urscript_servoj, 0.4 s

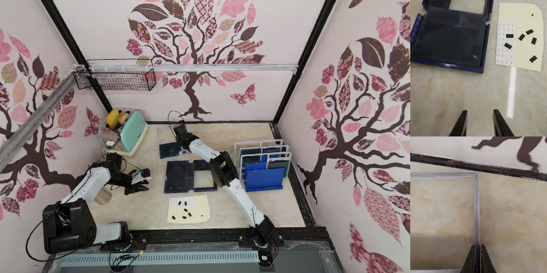R joints 38 154 135 -24 18 18, 566 72 54, 73 17 -66, 21 -98 -2, 6. L joints 9 77 48 -60 37 87, 217 230 109, 10 -59 -80, -98 -18 1, 29. Camera -127 -62 892, 64 0 -77, -2 -100 -1
servoj([0.6612, 2.6961, 2.3630, -0.4230, 0.3191, 0.3194]) # right
rq_move(239) # right
servoj([0.1505, 1.3412, 0.8381, -1.0551, 0.6516, 1.5256]) # left
rq_move(174) # left

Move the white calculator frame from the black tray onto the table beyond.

servoj([0.6697, 2.7960, 2.4858, -0.4845, 0.4838, 0.4500]) # right
rq_move(255) # right
rq_move(175) # left
